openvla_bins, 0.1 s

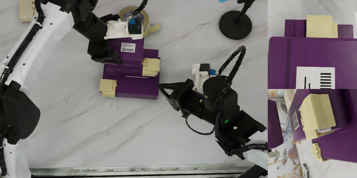R 78 -4 765, -71 -37 60, 34 56 75, 0. L -38 -109 765, 54 35 77, -9 93 -36, 72. Camera 851, 0 -35 -94

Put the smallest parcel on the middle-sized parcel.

128 128 128 128 128 128 0 128 129 130 128 128 128 160
